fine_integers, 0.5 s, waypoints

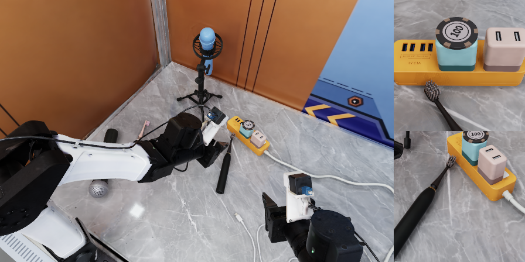R 320 -38 171, 69 58 -44, 64 -77 0, 54. L 416 160 123, 82 -29 -49, -33 -94 0, 49. Camera 42 7 709, 51 30 -80, 51 -86 0
31989,-3774,17098,-22503,-8148,-14086,5379,41599,16018,12347,25415,-4252,14794,4867

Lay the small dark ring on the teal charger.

32021,-3780,17130,-22546,-8258,-14075,5482,41583,16187,14390,24652,-3999,15857,4768
